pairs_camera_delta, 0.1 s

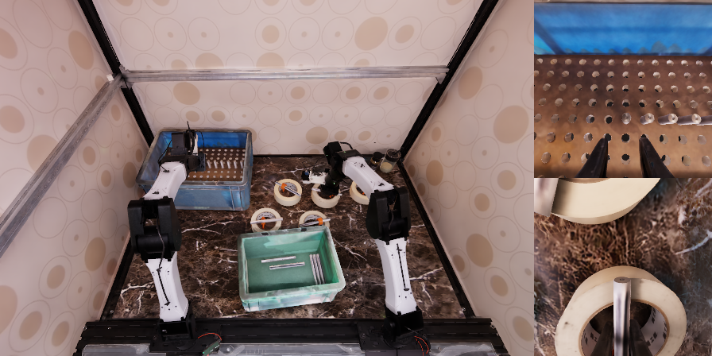R 235 53 1052, -13 48 87, 24 -83 50, 11. L -272 -65 1004, 0 -10 99, 100 0 0, 31. Camera 886, 0 -64 -77

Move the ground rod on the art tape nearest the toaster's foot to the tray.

R: position x=-20 y=-27 z=-14 rotation rx=+3.9 ry=-6.0 rz=+5.0 grip=-11 | L: position x=+0 y=+0 z=-1 rotation rx=+0.1 ry=-0.2 rz=+0.1 grip=+1
